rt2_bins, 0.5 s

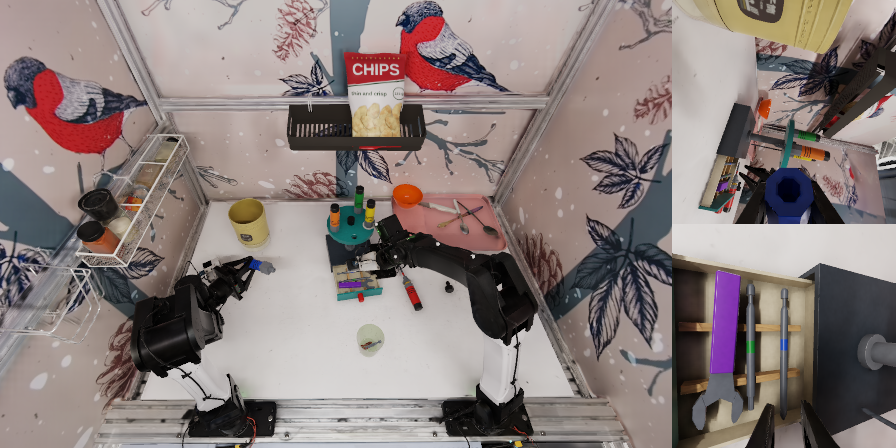R 398 -43 60, 29 42 -86, 90 19 39, 17. L 359 300 139, 80 -59 -6, 17 12 98, 26. Camera -131 57 885, 65 0 -76, 0 -100 0

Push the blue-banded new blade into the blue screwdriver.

0 131 129 121 128 128 128 204 128 128 128 128 128 128 255
